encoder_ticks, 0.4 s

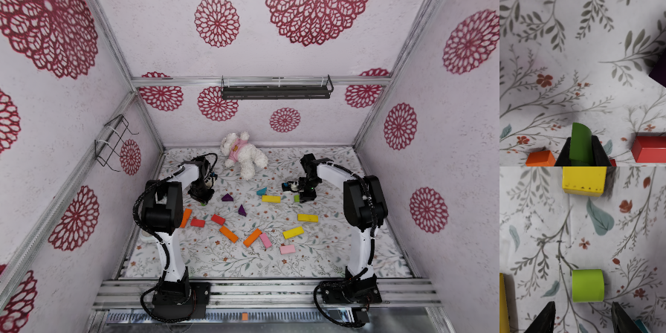R joints 13 120 87 -53 -8 -76, 392 -188 37, 5 15 -99, 100 -1 5, 50. L joints -5 117 83 -57 0 20, 369 270 38, -1 0 -100, -44 -90 1, 17. Camera -128 52 887, 64 0 -77, -1 -100 -1
2198,3412,3039,1446,1955,1183,50,1986,3376,2990,1396,2051,2279,17

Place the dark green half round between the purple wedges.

2175,3390,3157,1309,1961,1297,51,1954,3348,3087,1269,2054,2077,10
